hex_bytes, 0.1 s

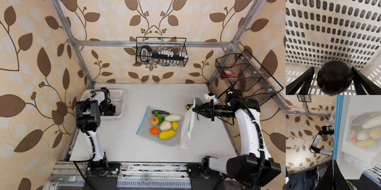R 277 565 358, -86 41 31, 38 91 -15, 3. L -276 854 501, -3 100 -2, 99 3 15, 88. Camera 889, 0 78 63, 100 0 0

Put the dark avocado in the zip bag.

800800800800800800FFF8008008008008008001A7
